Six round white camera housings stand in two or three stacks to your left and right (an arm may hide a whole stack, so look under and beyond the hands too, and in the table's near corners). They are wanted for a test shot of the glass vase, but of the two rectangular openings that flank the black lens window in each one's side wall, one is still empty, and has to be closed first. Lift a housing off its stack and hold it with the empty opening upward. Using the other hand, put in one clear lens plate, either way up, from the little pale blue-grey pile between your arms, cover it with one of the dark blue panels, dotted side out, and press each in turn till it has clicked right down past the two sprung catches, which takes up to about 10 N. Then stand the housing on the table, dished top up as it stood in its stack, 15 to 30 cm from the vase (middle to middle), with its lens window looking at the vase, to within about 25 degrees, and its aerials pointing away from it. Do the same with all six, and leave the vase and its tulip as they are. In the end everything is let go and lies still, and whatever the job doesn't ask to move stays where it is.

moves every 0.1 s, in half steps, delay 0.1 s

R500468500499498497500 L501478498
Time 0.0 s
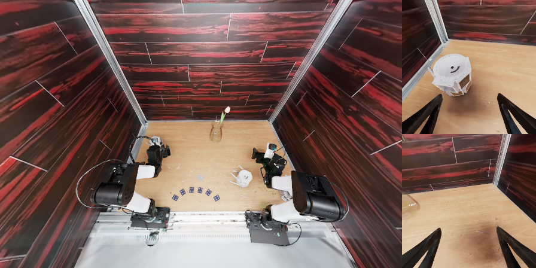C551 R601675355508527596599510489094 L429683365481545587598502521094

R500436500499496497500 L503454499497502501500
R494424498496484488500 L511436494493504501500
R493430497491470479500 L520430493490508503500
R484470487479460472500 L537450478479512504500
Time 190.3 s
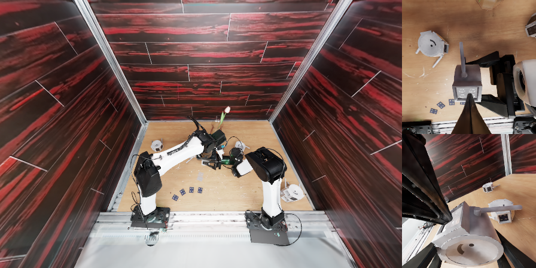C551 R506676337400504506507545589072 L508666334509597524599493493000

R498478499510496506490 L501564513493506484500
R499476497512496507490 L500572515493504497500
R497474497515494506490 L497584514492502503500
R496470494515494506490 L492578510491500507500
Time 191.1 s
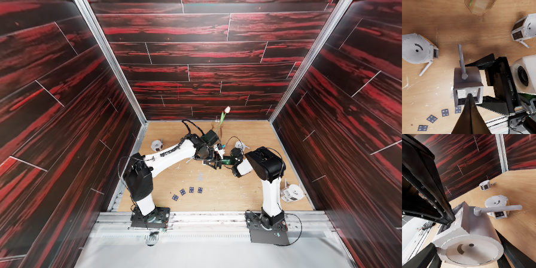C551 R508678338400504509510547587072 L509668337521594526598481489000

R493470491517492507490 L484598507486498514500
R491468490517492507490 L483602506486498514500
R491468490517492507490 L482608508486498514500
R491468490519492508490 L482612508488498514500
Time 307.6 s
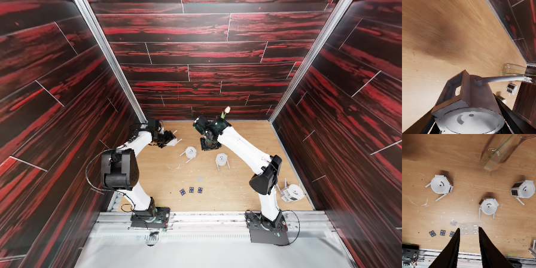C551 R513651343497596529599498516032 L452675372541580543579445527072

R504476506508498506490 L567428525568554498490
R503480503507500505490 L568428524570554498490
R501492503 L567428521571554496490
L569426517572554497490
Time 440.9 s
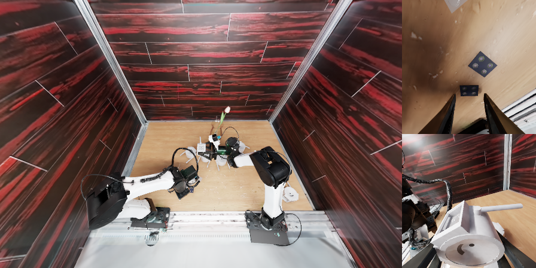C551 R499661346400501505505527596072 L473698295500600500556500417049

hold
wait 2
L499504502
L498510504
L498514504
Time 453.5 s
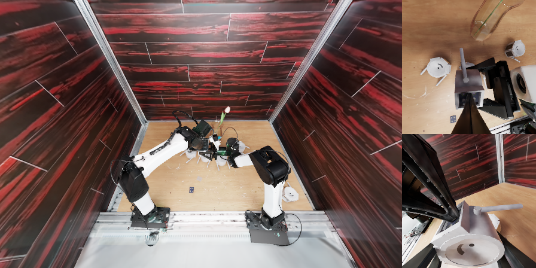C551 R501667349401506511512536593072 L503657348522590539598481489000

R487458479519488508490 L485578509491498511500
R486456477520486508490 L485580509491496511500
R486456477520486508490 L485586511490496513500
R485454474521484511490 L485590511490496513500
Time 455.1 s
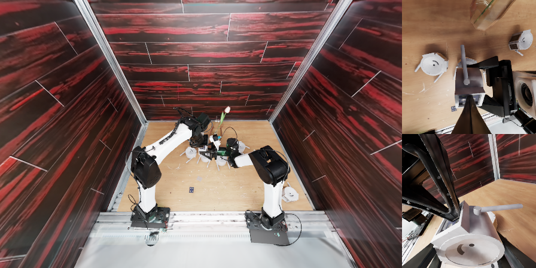C551 R502670350401508514516540590072 L503660350522596516597479489000

R486442471530480512490 L484576496487500516500
R488442471530482512490 L486578498487500516500
R487442473530482512490 L486578498487500516500
R487442473530482512490 L485578500487500516500
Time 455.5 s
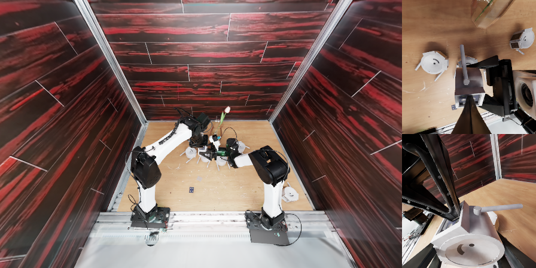C551 R501670350401508513516540590072 L503660349522596516597479490000

R487442473530482512490 L485552489487500516500
R487442473530482512490 L484528481487500516500
R488442476530484512490 L483504474489500515500
R493450484524488510490 L486488471492500514500
R497460492517492507490 L491480475510494519500
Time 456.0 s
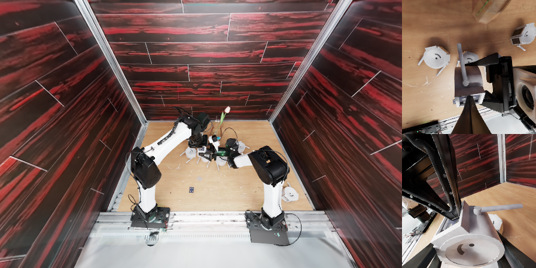C551 R500666347400503507508533594072 L501656345520597511598481489000

R500472500509498504490 L495472481528488522500
R501486507 L495468487541482527500
R503504514494508498490 L495468491547480528500
R502526520485512494490 L491480485530484523500
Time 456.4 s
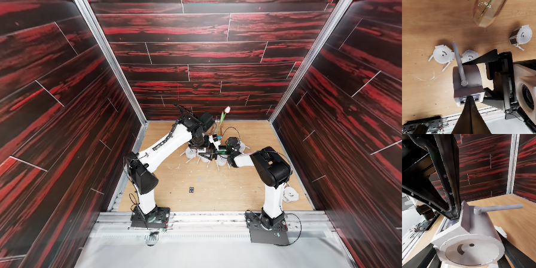C551 R499656344400497500499519598072 L501647341510596528599492490000

R504542523477514493490 L490488477513492516500
R532546537473514491490 L489502469501496509500
R561544551472514489490 L487506462495500507500
R571542555474514489490 L487508462494502504500
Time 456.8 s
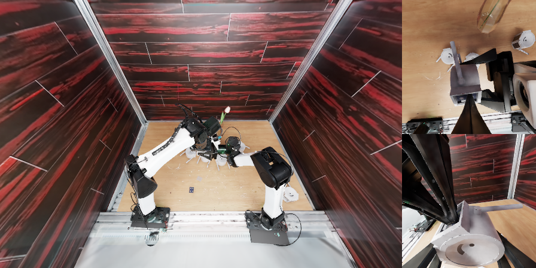C551 R500655344400496498498516599072 L502646339505594533600498491000

R588540555471514490490 L485518457492504503500
R598536557471516490490 L474534446488506508500
R609530560471516492490 L469550438482508512500
R595530554471518492490 L463548444481506516500
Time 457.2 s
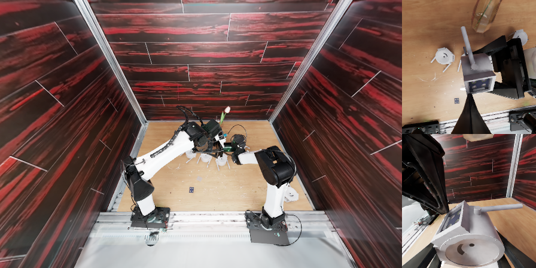C551 R512653349400497499499514599072 L502650334506595530599498488000

R574540535459522490490 L480546455486508507500
R557554519443526485490 L492546456488510502500
R553564513430534482490 L494560452487514499540
R560578518420544478490 L500564452488516497540
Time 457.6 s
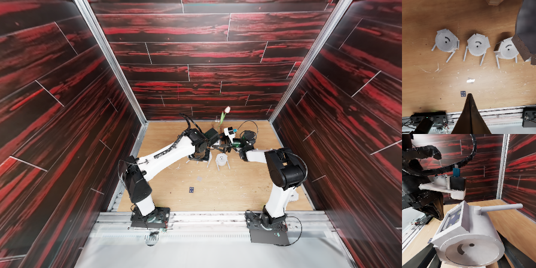C551 R520647351400498505505514599072 L498661328499598520599504485015

R561594525414552478490 L505564457489518495536
R562608528408554476490 L508562460490518494512
R564618524407556475490 L509562463490518494506
R567620521407556475490 L508566464490518494500
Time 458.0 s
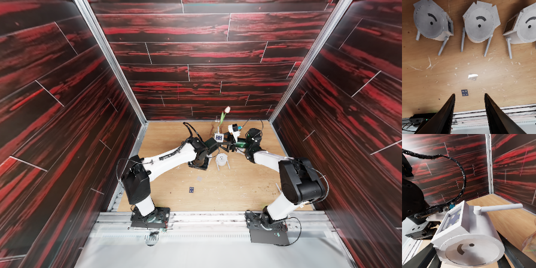C551 R526644352403505523523530592072 L497674322498599512597504478051

R568622513408556476490 L510566465490518494500
R571626507408556476490 L509570467487516495500
R571628501407556475490 L510568471488516497500
R573630495407556475490 L508570475487516499500
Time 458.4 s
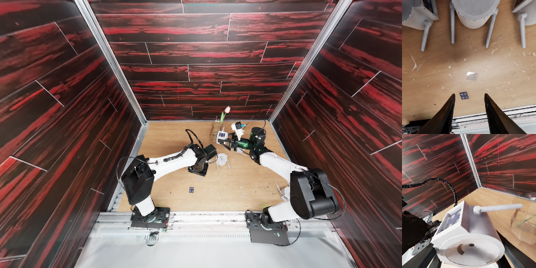C551 R531644354410517540543545578072 L497684317500600505596502471051

R575630492407556475490 L506566479489514500500
R577626491410556476490 L503558482490512498500
R576622488412556477490 L503548486494508498500
R577614486415556476490 L503544488494506498500
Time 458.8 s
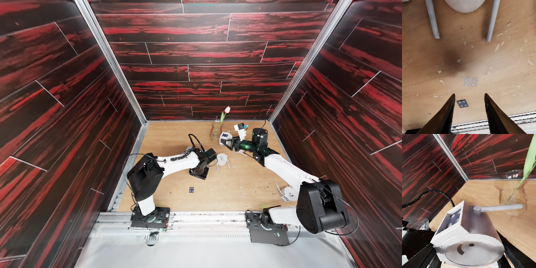C551 R537649354421534551561558555072 L498693316500600501594501466051

R577610482417556477490 L501530487496506498500
R574610476417556477490 L498520488
R573614469417556475490 L496512488
R573616465417556475490 L496510490
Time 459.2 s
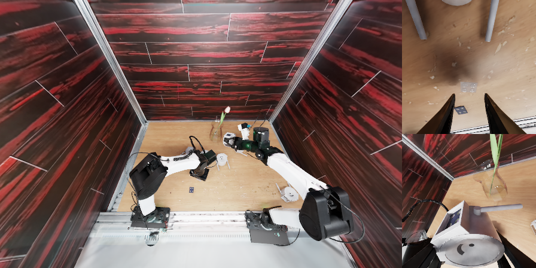C551 R544651355436550558573562528072 L499696316501600500593499464051

R570616460419554476490 L495510487
R570616455419554476490 L493510486
R570616451420554474490 L494508489
R568620450420554474490 L496504494
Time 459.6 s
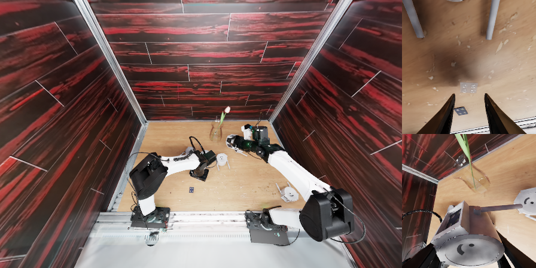C551 R549654354450564559579561500072 L498697315500600499593499464051

R567628447418554473490
R560624449426542476490
R559626444426542476490
R558622442424544473490
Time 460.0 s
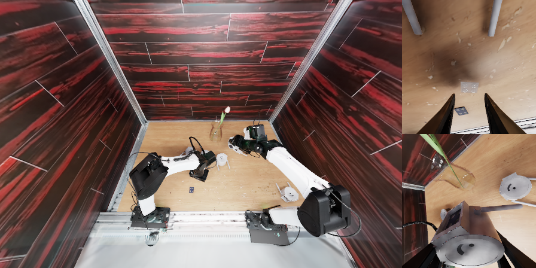C551 R553659353463576554579556476072 L498697315500600499593499464051

R558622442423548473490
R557624439419550471490
R561626434418552469490
R561626430417552466490
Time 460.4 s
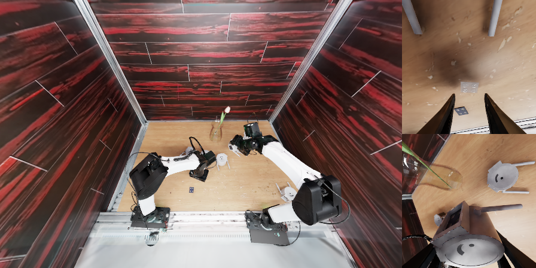C551 R554665353474586544575547453072 L498697315500600499593499464051

R561622425417552466490
R560618423417552466490
R560614421417552464490
R559620418421546466490
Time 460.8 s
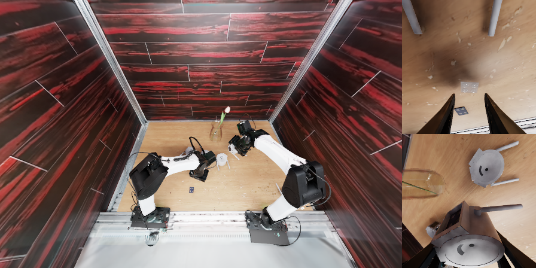C551 R554673354485594529566532432072 L498697315500600499593499464051

R558604416433534468490
R559604414439528471490
R558590416445522471490
R555596419449518473490
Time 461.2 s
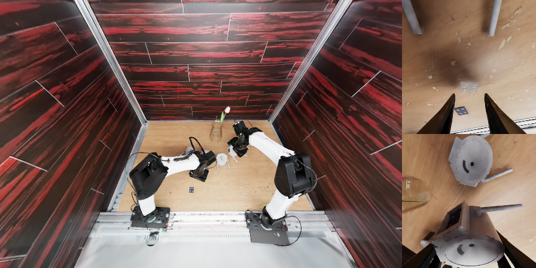C551 R555679353489597520558523422072 L498697315500600499593499464051

R554598421450514473490
R554598421452512474490
R556600417452510474490
R556594415450508473490
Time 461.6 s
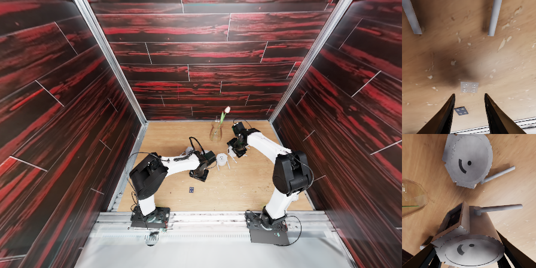C551 R555682354490597520556522420072 L498697315500600499593499464051

R556592415450508473490
R556590415452508474490
R557590413452508474490
R558590411452508474490
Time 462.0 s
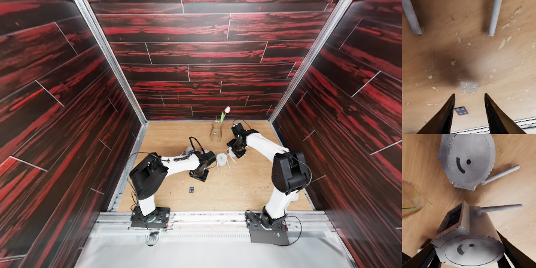C551 R555685354490598520556522420072 L498697315500600499593499464051

R558590411450508473490
R556586411450508473490
R556584411450508473490
R557580409452508474490
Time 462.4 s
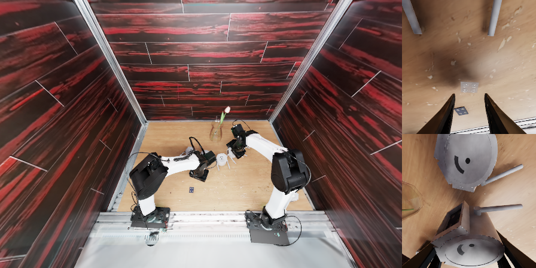C551 R555686355490598520556522420072 L498697315500600499593499464051

R559578409452508474490
R559578408450508473490
R559574409450508473490
R552566415453508477490
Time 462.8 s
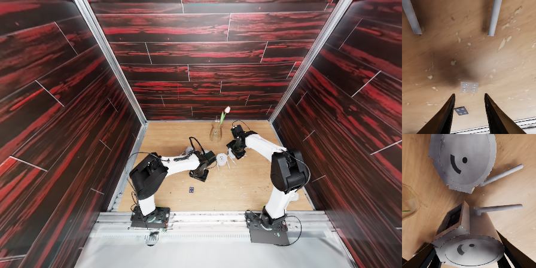C551 R556690353493598516557517419072 L498697315500600499593499464051

R542546424460506482490
R531520439471504486490
R523504455480504492490
R514500465484502496490
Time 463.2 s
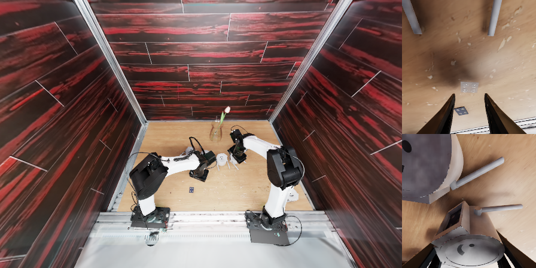C551 R560696347500600505555504417072 L498697315500600499593499464051

R510500471488500497490
R505498478490500498490
R502498486494500500490
R499498493
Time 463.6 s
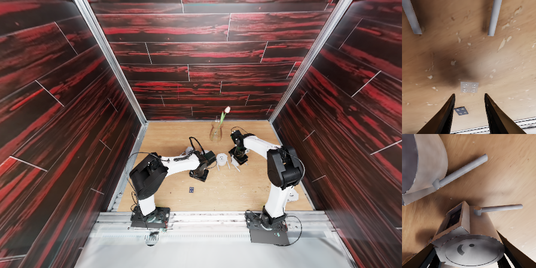C551 R561696344502600499555498416072 L498697315500600499593499464051

R497498501
R497498503
R497498503
R497498503
R497498503
R497498503
R497498503
R497498503
R497498503
R497498503
R497504503
R497510503
R498512504
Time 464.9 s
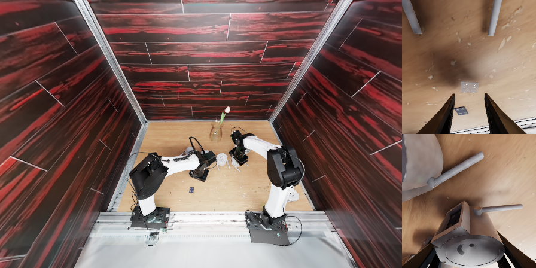C551 R561696343502600499555498416072 L498697315500600499593499464051

R499514502
R498512499500500500523
R500512496498500499523
R500512496498500499521
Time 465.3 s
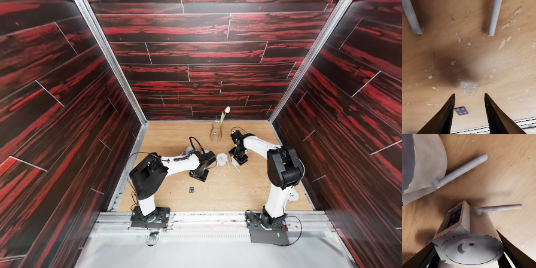C551 R561696344501600500555500416093 L498697315500600499593499464051

R500512496
R500512496
R502510496
R502470496
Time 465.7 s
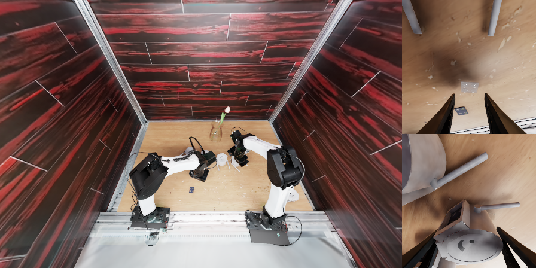C551 R561697344501600501555500416094 L498697315500600499593499464051

R502432496
R520398482498506499500
R538374470502512501500
R562390450502516501500
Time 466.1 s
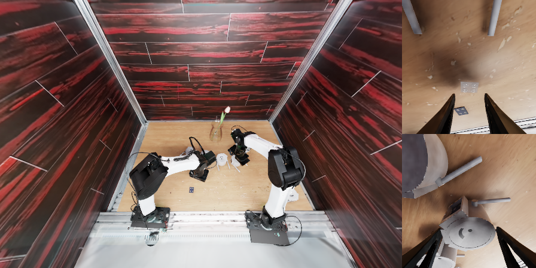C551 R563689343502600499553498415094 L498697315500600499593499464051

R574416442500518500500
R574446435497516501500
R554472442494510500500
R552478446496508500500
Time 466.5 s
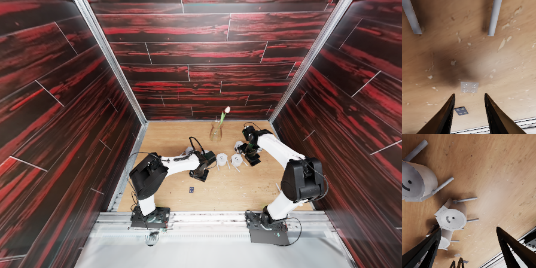C551 R574679335501600500543499410094 L498697315500600499593499464051

R554476447500508500500
R568474439502512501500
R552474452502508501500
R551476454502506501500
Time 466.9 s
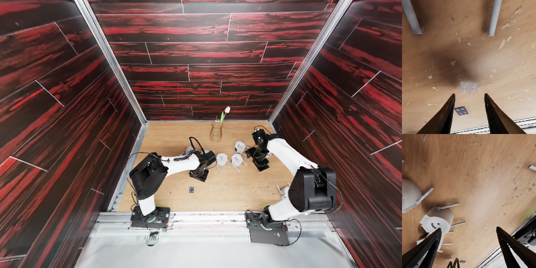C551 R584677327501600499535499406094 L498697315500600499593499464051

R555482451502506501500
R565484440499510502500
R552480452502506501500
R547482454502504501500
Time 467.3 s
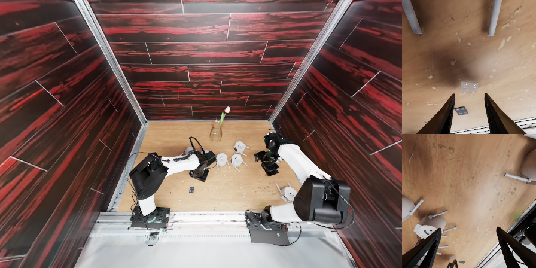C551 R594676320501600499528499404094 L498697315500600499593499464051

R551486450500504500500
R564488440499508502500
R550488451
R546490452502502501500
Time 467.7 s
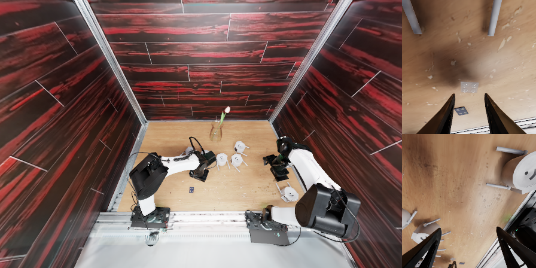C551 R603675313501600499520499402094 L498697315500600499593499464051

R549492449502502501500
R561492441502506501500
R547490454
R543496457502500501500
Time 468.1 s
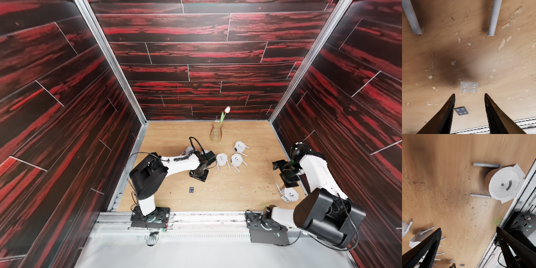C551 R613675305500600500512500401094 L498697315500600499593499464051

R548500452502502501500
R559502444502506501500
R546498461
R540502471503498497500
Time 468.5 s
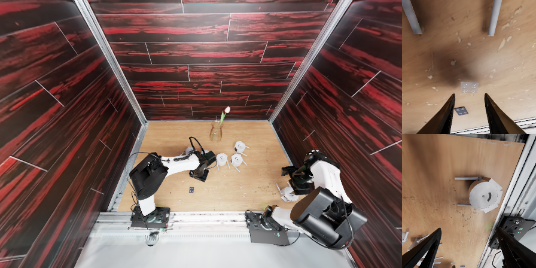C551 R621676297499600498505499400094 L498697315500600499593499464051

R535508478503498497500
R536514476
R532514479503500499500
R528512485
